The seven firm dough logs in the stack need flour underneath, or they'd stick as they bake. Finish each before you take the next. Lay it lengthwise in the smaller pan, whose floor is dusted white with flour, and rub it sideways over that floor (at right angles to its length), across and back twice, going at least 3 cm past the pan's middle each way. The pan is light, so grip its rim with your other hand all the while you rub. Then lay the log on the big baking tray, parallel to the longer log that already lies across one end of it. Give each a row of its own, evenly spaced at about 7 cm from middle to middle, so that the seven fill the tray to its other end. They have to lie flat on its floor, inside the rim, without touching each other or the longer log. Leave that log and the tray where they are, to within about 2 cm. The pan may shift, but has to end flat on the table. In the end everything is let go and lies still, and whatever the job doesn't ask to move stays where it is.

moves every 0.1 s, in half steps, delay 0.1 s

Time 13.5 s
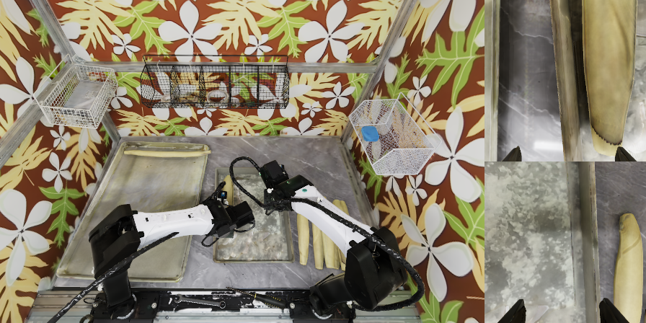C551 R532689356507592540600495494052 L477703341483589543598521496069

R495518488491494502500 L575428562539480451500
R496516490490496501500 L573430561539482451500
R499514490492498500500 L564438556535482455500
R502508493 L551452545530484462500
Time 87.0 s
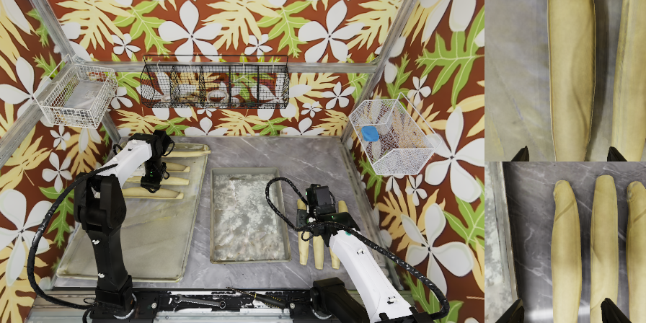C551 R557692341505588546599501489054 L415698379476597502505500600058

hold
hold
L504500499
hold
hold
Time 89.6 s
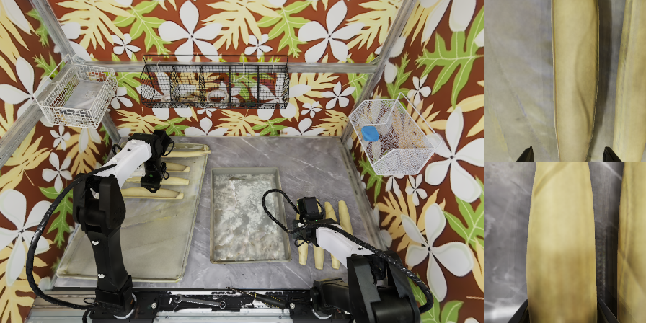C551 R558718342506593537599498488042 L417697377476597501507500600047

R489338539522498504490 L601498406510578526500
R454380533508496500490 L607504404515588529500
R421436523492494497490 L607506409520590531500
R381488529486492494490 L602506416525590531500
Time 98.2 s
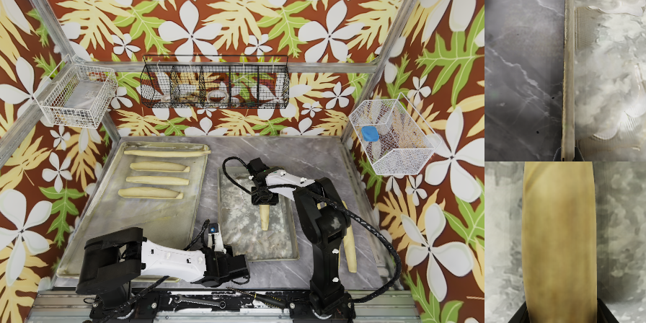C551 R525718373504598522600496498041 L480714327500571570599491509008

R468510488490488501490 L488506495498502507493
R398516495490490501490 L488506495498502507493
R354514494489494502490 L488506495
R331514483490496504490 L486506496497500505493
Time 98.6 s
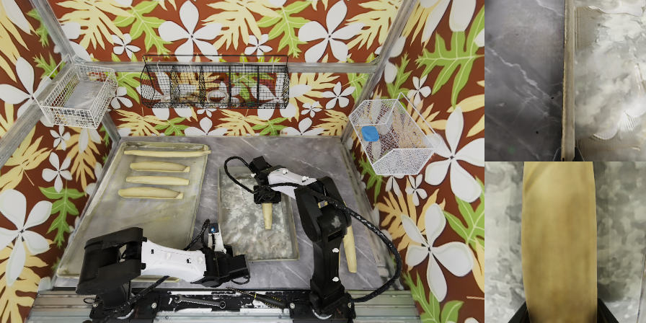C551 R523718375506597521600494502041 L480714327500571570599491509008

R346514466487500506490 L489506497498502507493
R372516462483504505490 L489506497498502507493
R418514466482508500490 L490506495497502505493
R451514469483508499490 L489506497497502505493
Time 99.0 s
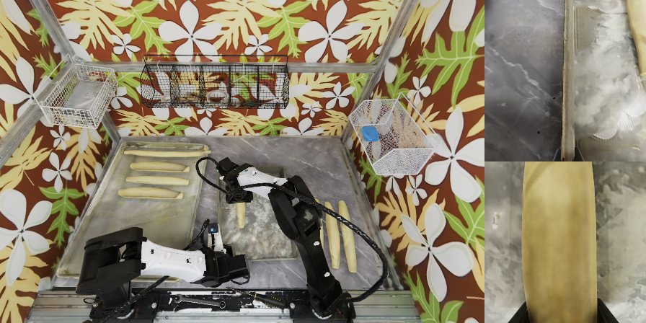C551 R497718375502597522600496506041 L480714327499571570599491510008

R499498463490504498490 L489506497498502507493
R528484459499502499490 L490506495498502507493
R529486460499500499522 L490506495498502507493
R525488464497500497522 L489506497497502505493
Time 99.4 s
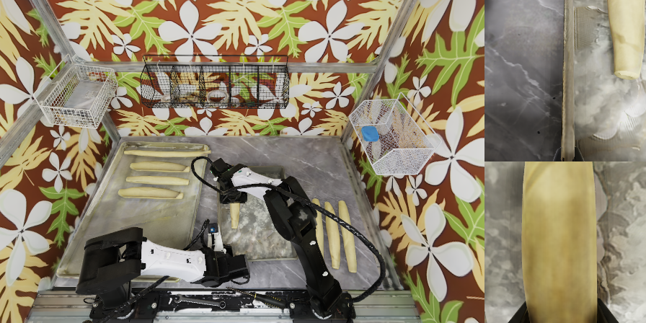C551 R494718373502597522600497503041 L480714327499571570599491510008

R507488483499500499520 L490502498497502505540
R504496483 L489500497498502507540
R498448489499500501500 L497496494496502501536
R490394498501498504500 L516490494493500490510
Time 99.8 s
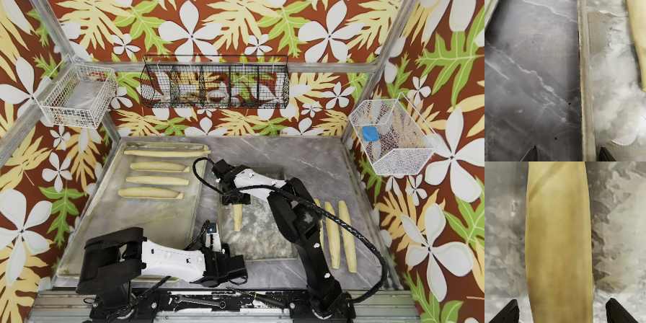C551 R496716372503597524600496503061 L476714328495569572600499509048

R528368477503502503500 L520466493494500487506
R570366453504504502500 L525440491492500485500
R635416416506508497492 L525414491494500484500
R675470404509512495492 L534390496496498477500
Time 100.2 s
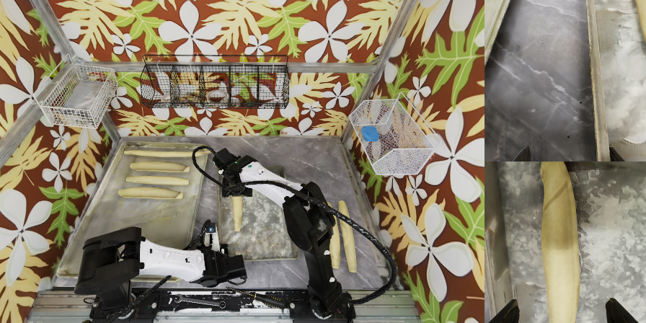C551 R499697370499595530600501501060 L474713327491571570600505508056

R689506414517516495495 L537390499500496473500
R676508433526514499500 L538402501500496473500
R637498458528508501500 L534430499501496475500
R609492475525504501500 L534448499500496473500
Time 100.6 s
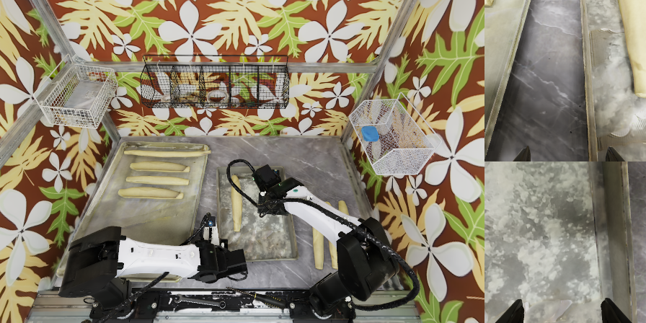C551 R531696354505593537599499489054 L474702327490572569600507507056

R558496493517498501500 L538454501502496469500
R523504498506494497500 L544454501502496466500
R499510501499492499500 L547454504503496465500
R496512498496492498500 L548454503503496465500
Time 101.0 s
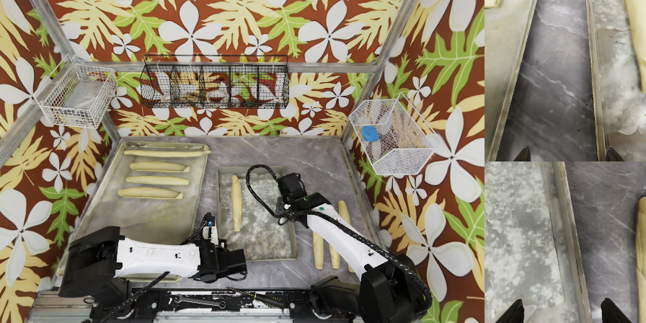C551 R542693352505588547599502485054 L473702327488572568599509507056

R497514497496494498500 L544460504503496468500
R496514496496494498500 L532476503503496476500
R497514494496494498500 L517492501501496486500
R497512494494496500500 L508500500500498494500
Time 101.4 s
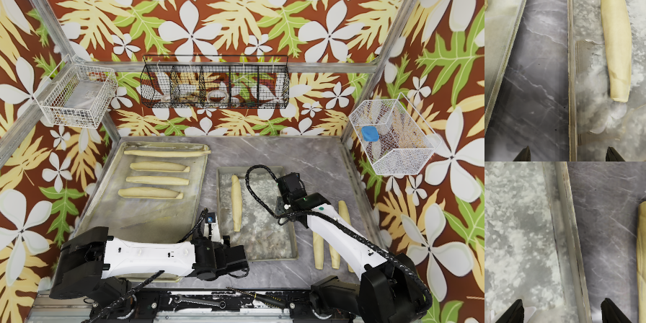C551 R542693353505588547599501487054 L478696327497572569600497508056

R499508496
R497504497
hold
hold
